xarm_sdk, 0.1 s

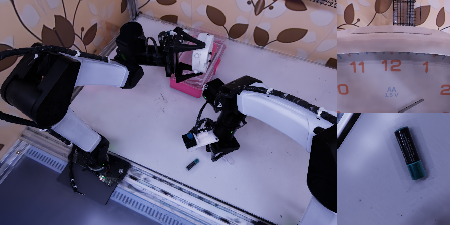R 154 -25 66, -36 4 -93, 74 62 -25, 29. L 307 99 272, 23 -97 6, 0 7 100, 92. Camera -111 2 701, 47 21 -86, 40 -91 -1
right.set_servo_cartesian([154.4, -24.8, 66.4, -164.7, -14.6, 125.8])
right.set_gripper_position(270)
left.set_servo_cartesian([306.6, 99.5, 271.8, 86.3, 0.8, 13.0])
left.set_gripper_position(842)

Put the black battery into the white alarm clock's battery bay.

right.set_servo_cartesian([157.8, -10.7, 69.5, -172.5, -14.1, 137.7])
right.set_gripper_position(278)
left.set_servo_cartesian([306.5, 99.4, 271.8, 86.3, 0.8, 13.0])
left.set_gripper_position(468)
